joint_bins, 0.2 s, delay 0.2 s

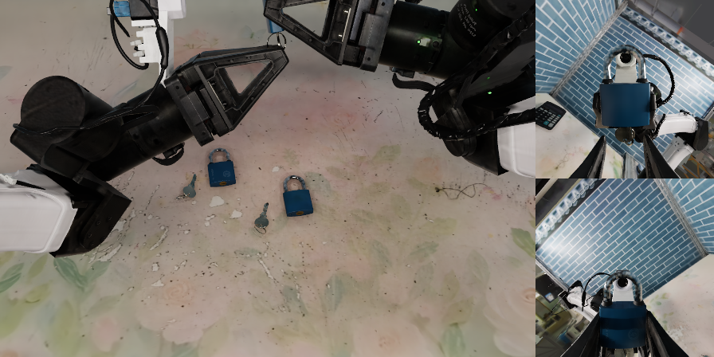R joints 25 86 53 52 -57 55, 303 -12 360, 11 98 17, 78 2 -62, 45. L joints -36 87 36 76 32 -55, 275 -4 325, 32 -88 34, -78 -4 62, 39. Camera -117 -12 716, 56 2 -83, 2 -100 -1

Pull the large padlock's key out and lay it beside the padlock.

128 128 128 128 128 128 0 128 128 128 128 128 128 111
